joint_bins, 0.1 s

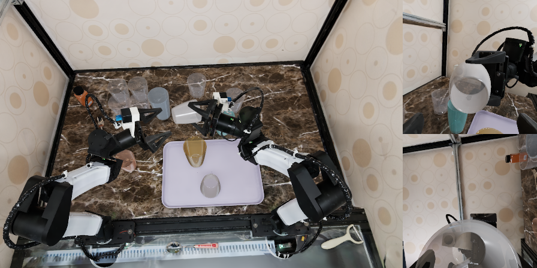R joints 28 88 39 54 -41 100, 323 -17 271, 38 92 7, -8 11 -99, 71. L joints -17 82 26 70 51 -17, 291 77 272, 35 -92 16, -94 -34 9, 92. Camera -101 -38 942, 46 -1 -89, -4 -100 -1

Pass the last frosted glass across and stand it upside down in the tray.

128 128 128 128 128 128 82 128 129 128 129 128 128 254
